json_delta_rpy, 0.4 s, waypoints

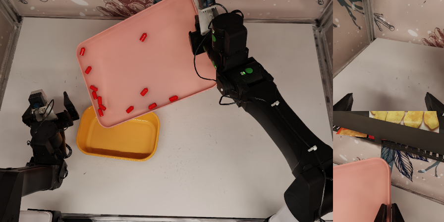R 507 -83 314, 90 28 -32, 33 -94 12, 5. L 359 342 120, 93 31 -22, 32 -95 1, 88. Camera 5 -7 930, 37 1 -93, 2 -100 0

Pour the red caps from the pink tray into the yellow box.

{"right": {"position": {"x": 10.8, "y": 9.7, "z": 15.9}, "rotation": {"roll": 1.5, "pitch": -6.7, "yaw": 2.5}, "grip": 0.00}, "left": {"position": {"x": 0.0, "y": 0.0, "z": 0.1}}}
